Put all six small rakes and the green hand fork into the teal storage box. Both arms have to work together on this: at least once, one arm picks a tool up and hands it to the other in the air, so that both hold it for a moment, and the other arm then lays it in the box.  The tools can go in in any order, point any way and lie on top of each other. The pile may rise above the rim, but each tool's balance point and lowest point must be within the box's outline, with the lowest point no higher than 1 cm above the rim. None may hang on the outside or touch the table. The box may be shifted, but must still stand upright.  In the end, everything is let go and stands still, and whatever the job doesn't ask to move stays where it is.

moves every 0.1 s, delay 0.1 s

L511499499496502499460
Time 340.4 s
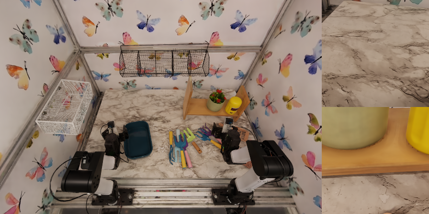C552 R597700375513528595599497488093 L434697368482528594598499519094

L523498497492504497460
L544494495485507494478
L556492494479507492500
L564499489471508491500
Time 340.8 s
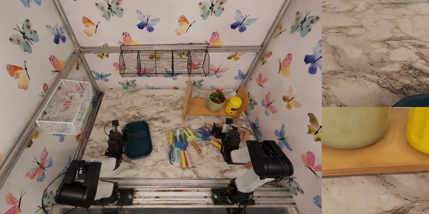C552 R597700375513528595599497488093 L448692368494534594600496508053

L564511482464507492500
L562518476460506493500
L562518473459506494500
L561517473460503499500
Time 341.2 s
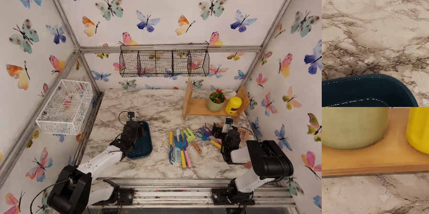C552 R597700375513528595599497488093 L473688367511560580599487496053

L562514473462501504500
L563510472464499508500
L560507472465498510500
L554505472466497512500
